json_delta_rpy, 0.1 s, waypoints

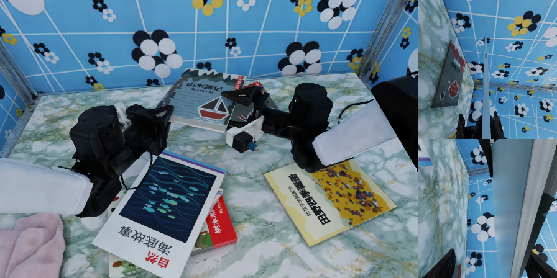R 457 -58 138, 49 87 -2, 18 -7 98, 75. L 440 73 162, 83 -54 -11, 10 -5 99, 6. Camera 21 3 542, 65 -2 -76, -7 -100 -3

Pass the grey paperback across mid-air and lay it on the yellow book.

{"right": {"position": {"x": 2.7, "y": -1.8, "z": 11.8}, "rotation": {"roll": -0.2, "pitch": -0.4, "yaw": -0.1}, "grip": 0.34}, "left": {"position": {"x": -0.1, "y": 0.0, "z": -0.2}, "rotation": {"roll": 0.0, "pitch": 0.0, "yaw": 0.2}, "grip": 0.00}}
